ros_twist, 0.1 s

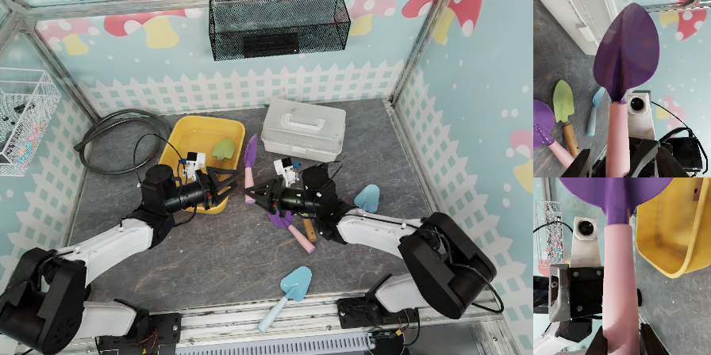R 277 -3 178, 33 92 -18, -2 -19 -98, 24. L 313 42 193, 38 -91 -17, 2 -18 98, 48. Camera -82 -26 845, 52 -2 -85, -8 -100 -2

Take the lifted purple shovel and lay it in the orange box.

right_twist: {linear: {x: 0.000, y: 0.000, z: 0.000}, angular: {x: 0.00, y: 0.00, z: 0.00}}
right_gripper: {position: 0.000}
left_twist: {linear: {x: 0.016, y: -0.018, z: -0.005}, angular: {x: -0.01, y: -0.02, z: 0.04}}
left_gripper: {position: 0.049}
